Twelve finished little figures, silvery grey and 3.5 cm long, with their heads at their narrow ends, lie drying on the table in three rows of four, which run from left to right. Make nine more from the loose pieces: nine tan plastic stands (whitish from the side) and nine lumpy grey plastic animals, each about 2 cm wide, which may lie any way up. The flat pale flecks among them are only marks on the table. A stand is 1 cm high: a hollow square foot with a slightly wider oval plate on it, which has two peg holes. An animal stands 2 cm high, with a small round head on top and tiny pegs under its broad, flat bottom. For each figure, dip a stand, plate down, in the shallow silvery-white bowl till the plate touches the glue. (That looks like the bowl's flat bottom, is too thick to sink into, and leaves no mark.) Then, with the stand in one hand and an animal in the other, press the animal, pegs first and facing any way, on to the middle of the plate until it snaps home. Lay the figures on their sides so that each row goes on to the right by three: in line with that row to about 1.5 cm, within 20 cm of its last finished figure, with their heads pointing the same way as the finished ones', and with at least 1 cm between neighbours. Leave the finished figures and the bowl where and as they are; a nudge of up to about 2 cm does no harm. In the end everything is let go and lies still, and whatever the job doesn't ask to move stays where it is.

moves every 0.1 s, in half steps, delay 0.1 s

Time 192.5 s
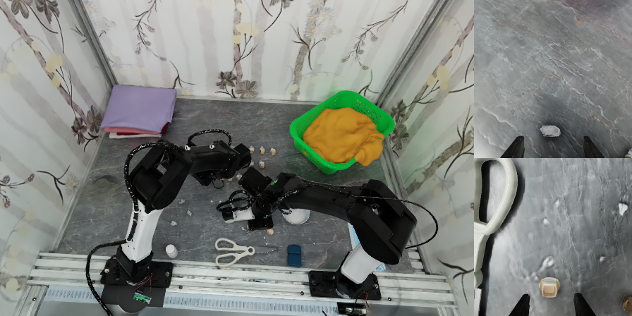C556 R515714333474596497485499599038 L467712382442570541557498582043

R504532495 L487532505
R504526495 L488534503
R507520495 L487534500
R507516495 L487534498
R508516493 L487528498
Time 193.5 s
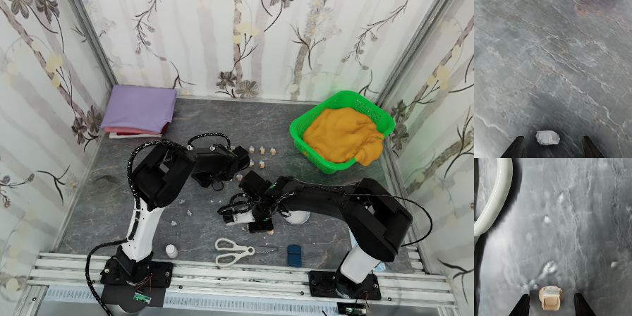C556 R515718332474596497485499599038 L467716383442570542557498582043

L488512497
L492508498
L498504499
hold
R501500498498498499495 L500498500500500500495
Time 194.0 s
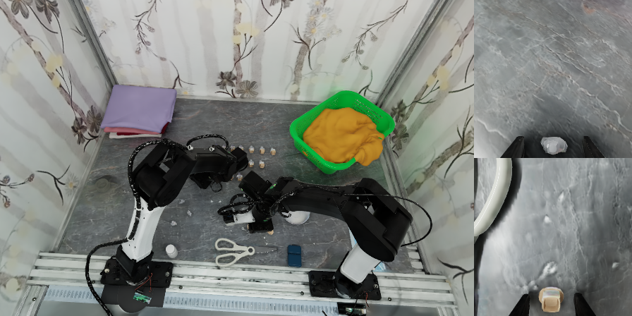C556 R515718332474596497485499599038 L465718383441570541556499583043

R501500498498498499495 L500498500500500500495
R501500498500498500490 L500498500500500500490
R500498500500500500490 L500498500500500500490
R500498500500500500490 L500498500500500500490
R500498500500500500490 L500498500500500500490
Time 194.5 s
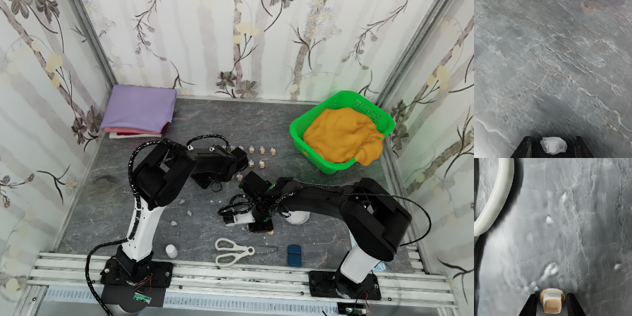C556 R515718332474596496484500599024 L465719383441570541556499583030

R500498500500500500490 L500498500500500500490
R500498500500500500491 L500498500499500502490
R500498500500500500492 L500498500500500500490
R500498500500500500494 L500498500500500500490
R499498502500500500495 L500498500500500500495
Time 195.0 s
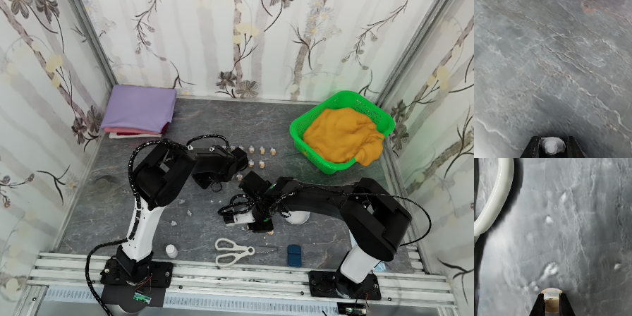C556 R515718332474596496484500599013 L465719383441570541556499583019

R499498502500500500495 L500498500500500500495
R499498502500500500505 L500498500500500500495
L500498500500500500505
hold
hold
